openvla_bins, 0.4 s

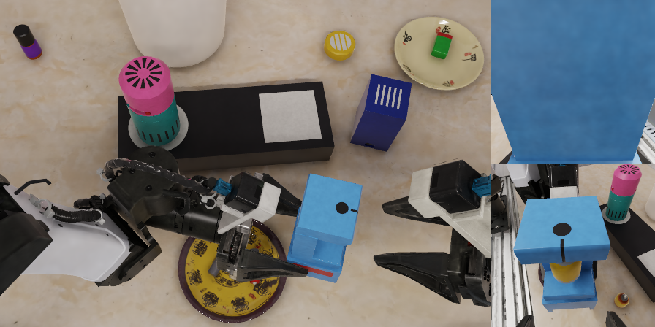R 146 70 515, -85 0 53, 28 -84 46, 52. L 64 89 600, 97 24 -8, -25 87 -42, 64. Camera 745, 2 -42 -91

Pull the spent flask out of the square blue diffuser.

111 123 127 135 121 129 140 128 128 128 128 128 128 64
